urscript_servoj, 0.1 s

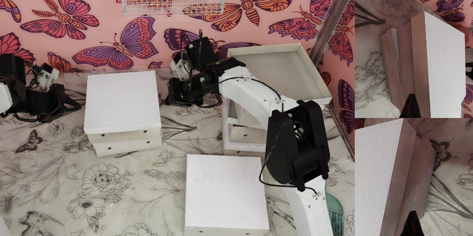R joints 27 132 117 -41 -25 20, 480 19 132, 26 61 -75, 32 -79 -52, 0. L joints 11 108 80 -36 43 -11, 446 272 145, 45 -61 -65, 1 -73 69, 0. Camera -117 1 803, 62 -1 -78, 0 -100 1
servoj([0.4779, 2.3083, 2.0338, -0.7124, -0.4300, 0.3546]) # right
rq_move(255) # right
servoj([0.1837, 1.8892, 1.3893, -0.6259, 0.7451, -0.1870]) # left
rq_move(255) # left

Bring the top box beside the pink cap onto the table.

servoj([0.4248, 2.1420, 2.1032, -0.9488, -0.4439, 0.2944]) # right
servoj([0.1661, 1.8118, 1.4079, -0.6746, 0.6708, -0.1878]) # left
